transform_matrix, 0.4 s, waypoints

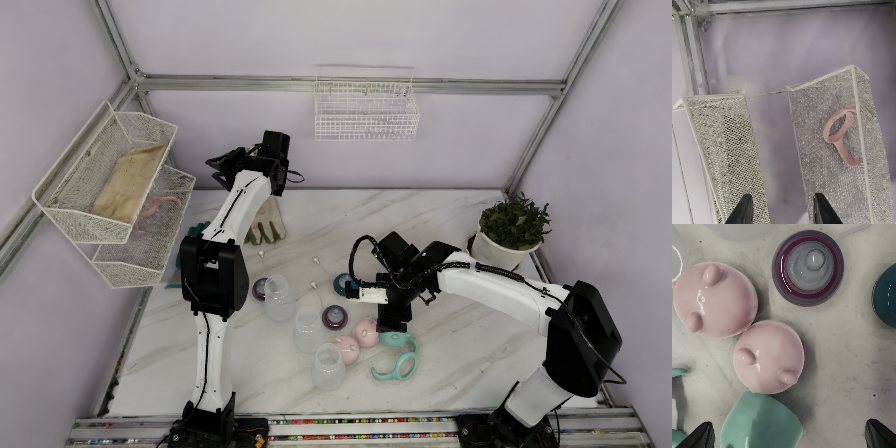R 235 -48 106, 6 28 -96, 100 -7 4, 84. L 526 351 290, 40 89 -22, -17 -17 -97, 32. Camera -143 82 870, 65 -3 -76, -2 -100 2
right matrix: 0.051 0.997 0.060 0.235 0.956 -0.066 0.285 -0.048 0.288 0.043 -0.957 0.106; gripper: 0.084
left matrix: 0.903 -0.165 0.396 0.526 -0.421 -0.170 0.891 0.351 -0.080 -0.971 -0.224 0.290; gripper: 0.032

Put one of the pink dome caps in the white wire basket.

right matrix: -0.023 1.000 -0.014 0.218 0.969 0.025 0.247 -0.038 0.247 -0.008 -0.969 0.096
left matrix: 0.903 -0.154 0.402 0.526 -0.425 -0.174 0.888 0.351 -0.067 -0.973 -0.222 0.294
